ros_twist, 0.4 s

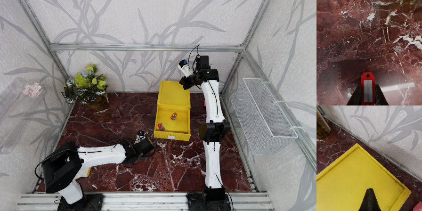R 566 -195 279, 55 48 -68, 63 -78 -4, 0. L 243 41 54, 49 -4 -87, -16 -99 -5, 21. Camera -108 -49 898, 63 -1 -78, 0 -100 1

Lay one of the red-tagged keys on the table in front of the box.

right_twist: {linear: {x: -0.002, y: -0.002, z: -0.001}, angular: {x: -0.01, y: 0.03, z: 0.00}}
right_gripper: {position: 0.000}
left_twist: {linear: {x: 0.000, y: 0.000, z: -0.056}, angular: {x: 0.01, y: 0.03, z: 0.06}}
left_gripper: {position: 0.016}
